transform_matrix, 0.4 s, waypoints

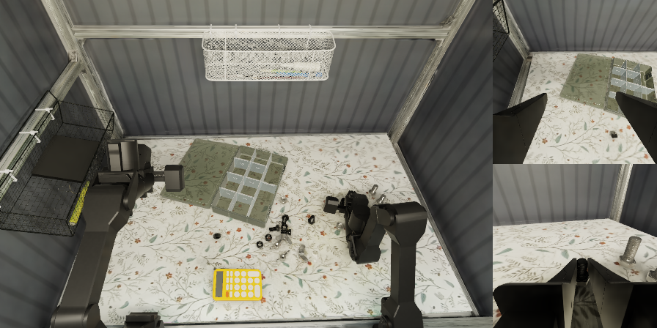R 438 -317 32, 96 -23 -17, -23 -97 0, 11. L 349 297 292, 76 -2 -65, -2 -100 1, 86. Camera -116 66 887, 63 -1 -77, -2 -100 0
right matrix: 0.169 -0.234 0.957 0.438 -0.044 -0.972 -0.230 -0.317 0.985 -0.003 -0.174 0.032; gripper: 0.011
left matrix: 0.646 -0.018 0.763 0.349 -0.003 -1.000 -0.021 0.297 0.763 0.011 -0.646 0.292; gripper: 0.086

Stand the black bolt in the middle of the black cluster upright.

right matrix: 0.169 -0.235 0.957 0.435 -0.044 -0.972 -0.231 -0.316 0.985 -0.003 -0.175 0.037; gripper: 0.026
left matrix: 0.645 -0.018 0.764 0.349 -0.005 -1.000 -0.020 0.297 0.764 0.010 -0.645 0.292
